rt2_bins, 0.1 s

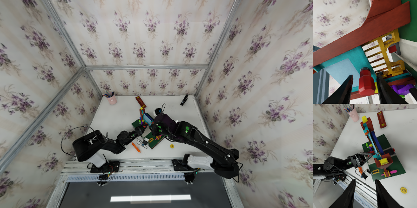R 168 -60 308, 50 51 -70, 38 -85 -36, 36. L 255 10 156, 65 -76 0, 33 28 -90, 45. Camera -128 -71 883, 65 -1 -76, -2 -100 0

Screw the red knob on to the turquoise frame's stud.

0 128 128 128 128 128 128 145 128 128 128 123 133 128 116
